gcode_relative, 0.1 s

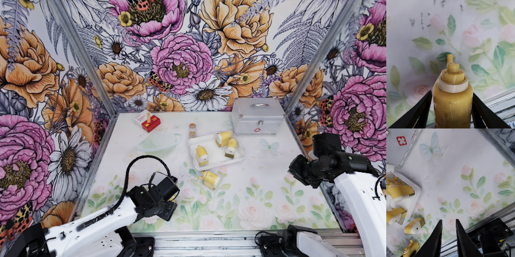R 220 -335 192, 35 1 -94, -66 -71 -25, 25. L 142 172 51, 23 -12 -97, -47 -88 -1, 65. Camera -62 58 798, 65 -1 -76, -1 -100 0

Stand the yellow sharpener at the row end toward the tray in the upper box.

T1 G91 G1 X0.0 Y0.0 Z0.0 A0.0 B0.0 C0.0 S25.0
T2 G91 G1 X0.0 Y0.0 Z0.0 A0.0 B0.0 C0.0 S66.3
